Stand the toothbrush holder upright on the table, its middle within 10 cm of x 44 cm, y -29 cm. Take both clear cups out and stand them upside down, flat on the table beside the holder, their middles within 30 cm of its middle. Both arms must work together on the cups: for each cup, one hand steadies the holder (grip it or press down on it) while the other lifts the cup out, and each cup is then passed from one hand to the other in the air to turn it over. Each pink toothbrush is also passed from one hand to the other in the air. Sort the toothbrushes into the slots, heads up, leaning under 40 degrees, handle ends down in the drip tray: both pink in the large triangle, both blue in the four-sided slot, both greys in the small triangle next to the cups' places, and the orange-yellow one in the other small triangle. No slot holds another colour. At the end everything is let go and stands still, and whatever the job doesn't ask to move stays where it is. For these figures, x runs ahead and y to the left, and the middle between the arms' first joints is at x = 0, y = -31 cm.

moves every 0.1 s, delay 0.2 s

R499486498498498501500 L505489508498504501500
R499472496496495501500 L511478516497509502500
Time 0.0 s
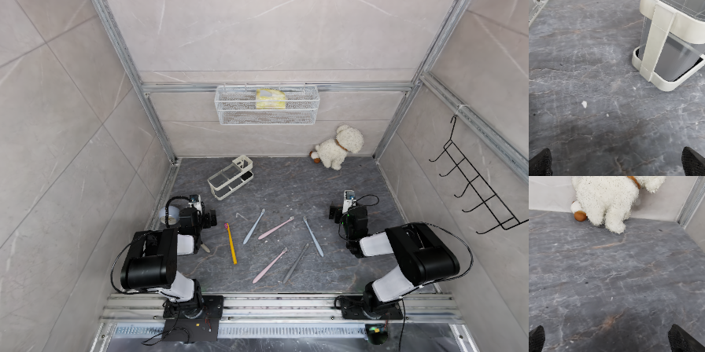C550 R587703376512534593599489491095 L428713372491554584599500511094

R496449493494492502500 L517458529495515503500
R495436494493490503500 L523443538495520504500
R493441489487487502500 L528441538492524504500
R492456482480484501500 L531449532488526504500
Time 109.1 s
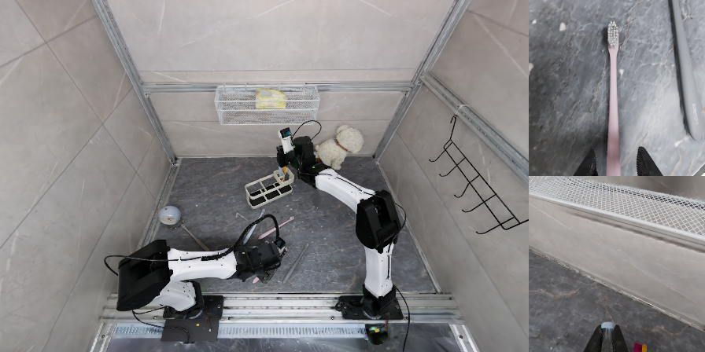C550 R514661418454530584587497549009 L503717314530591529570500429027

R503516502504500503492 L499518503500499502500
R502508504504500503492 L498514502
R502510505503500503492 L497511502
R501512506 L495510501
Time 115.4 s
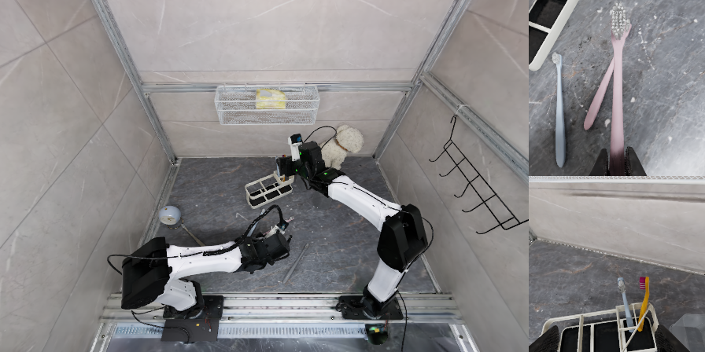C550 R521659400458544580591516539074 L505701332521576562580523445010

R507498464478511503500 L510451549529489494490
R508499463477511503500 L510450548529489494490
R509499462477511503500 L510448547530489493490
R509498462477511503500 L509447545529489493490
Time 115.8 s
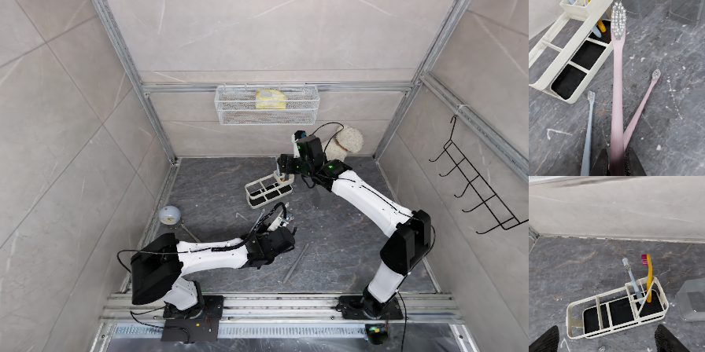C550 R521653391463556574592529524074 L507692346514557581585535461010

R509500463477511502500 L508447544529489493490
R507504465478510501500 L507449539526490493490
R505511467477509501500 L506451534524491492490
R502522474478508499500 L503459523518494493490
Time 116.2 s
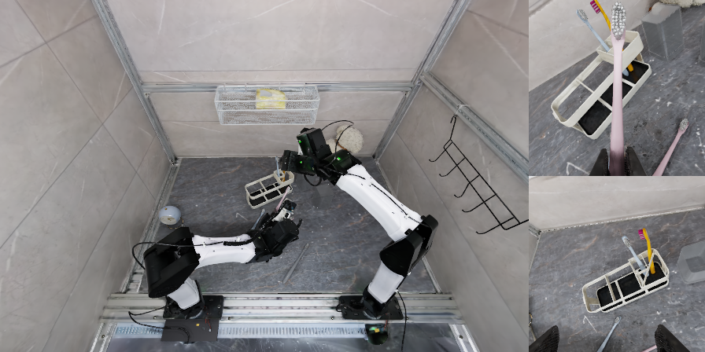C550 R523646382465566567592539510074 L510684357507536593588542477010

R498530480478507498500 L502466514513496493490
R495537490483504497500 L500473508509498493490
R493538497487502497500 L500478506506498494490
R493535501491501497500 L500481505505499495490
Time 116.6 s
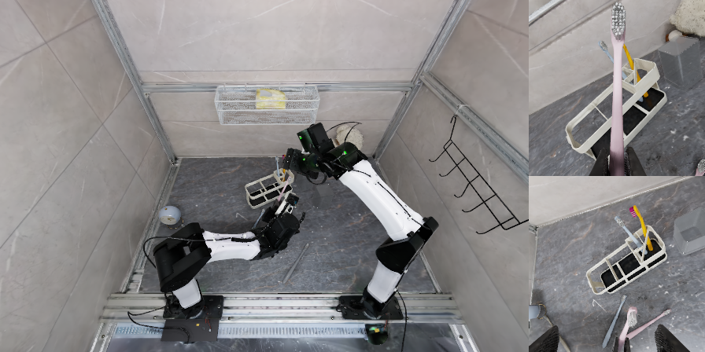C550 R524644376467574559590543496074 L511678363503523597589543487010

R493533503493501497500 L500483505505499495490
R493532505494501497500 L500485505504499495490
R493529507495500497500 L500488503503499496490
R492527508496500497500 L500492501502500497490
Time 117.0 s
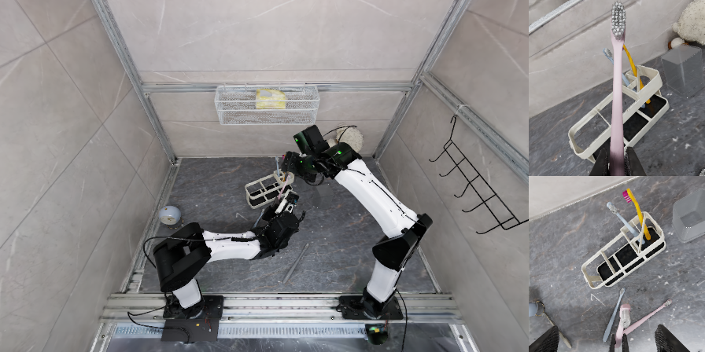C550 R524649375468577555590543491074 L511675364502520598590541489010

R492526507497499497500 L500496500
R492526507497499497500
R493525507497499497500
R494523506497500497500
